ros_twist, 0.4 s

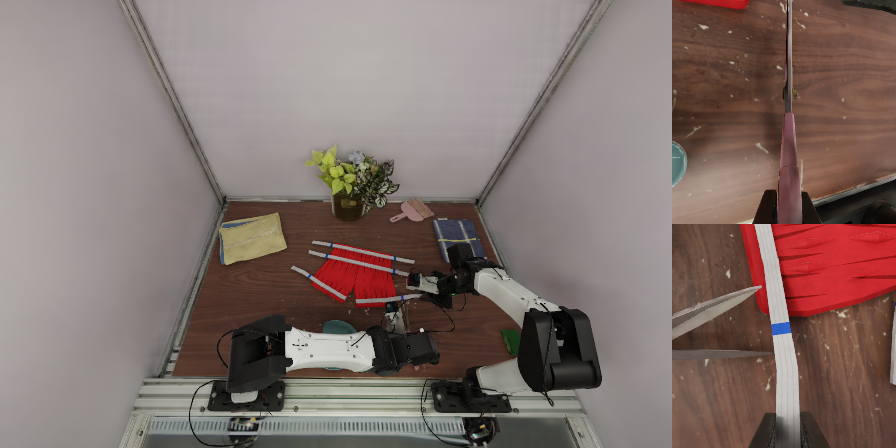R 272 -215 70, 14 44 -89, 98 -17 7, 12. L 115 -130 102, 38 -41 -83, -2 -90 44, 9. Camera -98 64 895, 63 0 -78, 0 -100 0

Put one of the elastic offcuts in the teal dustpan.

right_twist: {linear: {x: 0.000, y: 0.000, z: -0.001}, angular: {x: 0.00, y: 0.00, z: 0.00}}
right_gripper: {position: 0.007}
left_twist: {linear: {x: 0.034, y: -0.004, z: -0.007}, angular: {x: 0.00, y: -0.03, z: 0.00}}
left_gripper: {position: 0.000}
